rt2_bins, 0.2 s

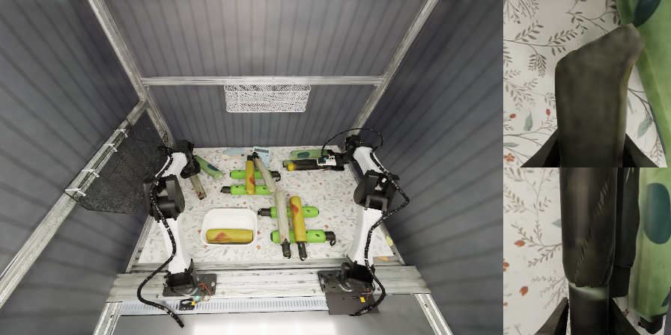R 542 -380 64, 35 34 -87, 93 1 38, 34. L 512 393 58, 28 16 -95, 49 -87 0, 43. Camera -53 57 795, 63 -1 -77, -2 -100 -1

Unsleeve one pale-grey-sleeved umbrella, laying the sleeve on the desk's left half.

0 128 128 117 129 129 128 255 129 128 119 128 127 128 255
